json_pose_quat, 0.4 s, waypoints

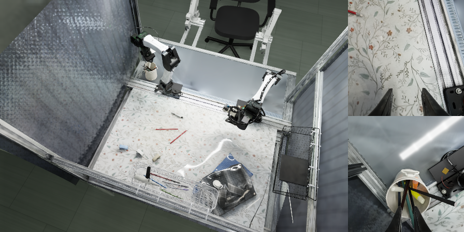R -115 -476 176, -18 12 -98, 57 82 -1, 18. L 136 168 125, -10 -56 -82, -98 17 0, 38. Camera 866 33 1448, -43 -14 -89, -32 95 0
{"right": {"position": [-0.115, -0.476, 0.176], "rotation": [0.104, -0.300, -0.948, -0.028], "gripper": 0.018}, "left": {"position": [0.136, 0.168, 0.125], "rotation": [0.229, 0.614, -0.731, 0.191], "gripper": 0.038}}

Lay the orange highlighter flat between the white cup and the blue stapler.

{"right": {"position": [-0.114, -0.458, 0.092], "rotation": [0.081, -0.399, -0.899, -0.159]}, "left": {"rotation": [0.230, 0.613, -0.731, 0.191]}}
